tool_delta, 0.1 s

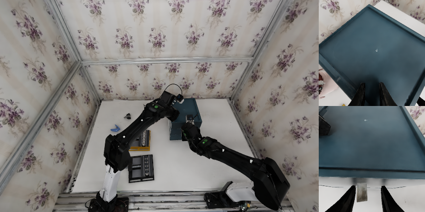R 160 739 470, 0 56 83, 100 -7 5, 41. L 88 678 541, 50 73 47, 69 0 -73, 20. Camera 904, -1 75 66, 100 2 0

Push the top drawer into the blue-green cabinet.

R520492497505508506501 L473504512499495499501
